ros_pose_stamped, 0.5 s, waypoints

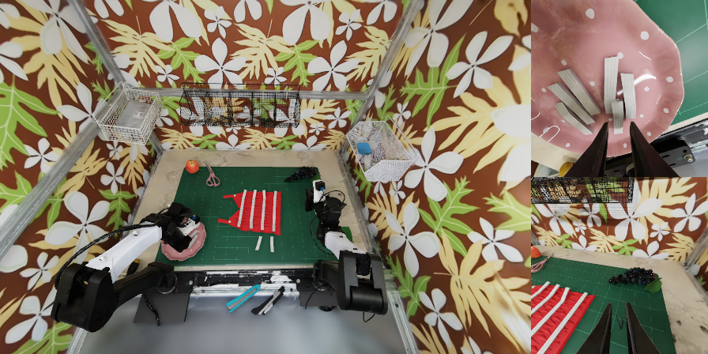R 344 -283 156, 95 24 -21, 24 -97 0, 20. L 143 271 40, 2 1 -100, -55 -84 -1, 25. Camera -119 -60 880, 60 -3 -80, -2 -100 2
right_pose: {position: {x: 0.3440, y: -0.2828, z: 0.1562}, orientation: {x: -0.772, y: -0.093, z: -0.624, w: 0.077}}
right_gripper: {position: 0.0197}
left_pose: {position: {x: 0.1432, y: 0.2705, z: 0.0395}, orientation: {x: -0.958, y: 0.287, z: -0.007, w: 0.006}}
left_gripper: {position: 0.0253}

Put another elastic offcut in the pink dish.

right_pose: {position: {x: 0.3440, y: -0.2827, z: 0.1561}, orientation: {x: -0.773, y: -0.093, z: -0.623, w: 0.078}}
right_gripper: {position: 0.0194}
left_pose: {position: {x: 0.1464, y: 0.2339, z: 0.0774}, orientation: {x: -0.964, y: 0.265, z: -0.008, w: 0.005}}
left_gripper: {position: 0.0255}
